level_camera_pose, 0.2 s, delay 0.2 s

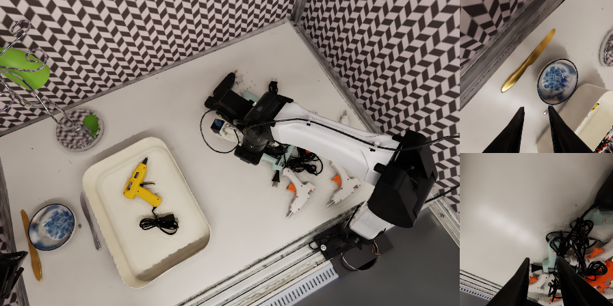R 55 662 220, -5 100 3, 44 0 90, 40. L -500 644 -65, -5 93 36, 30 -33 90, 35. Camera 750, 0 95 31, 100 0 0
R514666305495600503544500590040 L375661234495593536530467590035

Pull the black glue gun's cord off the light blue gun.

R520663309490599505541500591040 L375661234495593536530467590036
